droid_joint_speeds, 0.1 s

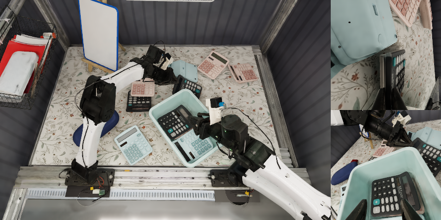R joints 42 29 26 -18 2 26, 195 -128 193, 69 61 -39, 46 -79 -40, 44. L joints -30 132 106 -30 34 -27, 441 -59 80, 12 -72 -68, -27 -68 68, 8. Camera -126 -18 870, 46 1 -89, 1 -100 0

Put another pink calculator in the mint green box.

[-0.40, 1.13, 1.12, -0.40, 0.03, -0.09, 0.59, 0.01, -0.23, 0.02, 0.02, 0.03, -0.02, 1.00]
